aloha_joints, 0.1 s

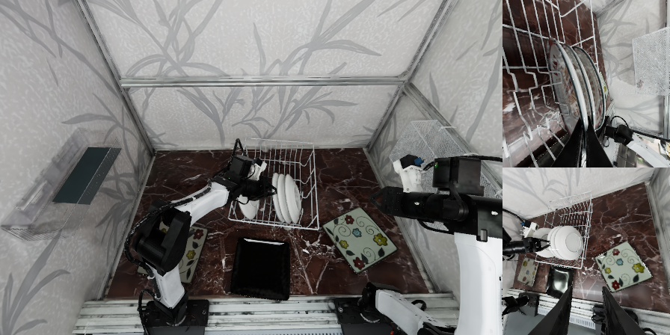R joints -10 59 90 -85 -20 3, 207 -283 350, 60 25 -76, 0 -95 -32, 40. L joints -30 104 71 -9 38 -40, 359 -24 173, 20 -83 -52, -24 -56 79, 4. Camera -114 66 876, 64 -1 -77, -1 -100 0
[-0.528, 1.810, 1.241, -0.155, 0.663, -0.701, 0.04, -0.171, 1.031, 1.573, -1.482, -0.348, 0.059, 0.42]

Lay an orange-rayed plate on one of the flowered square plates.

[-0.510, 1.768, 1.271, -0.175, 0.719, -0.699, 0.00, -0.171, 1.031, 1.573, -1.482, -0.348, 0.059, 0.43]
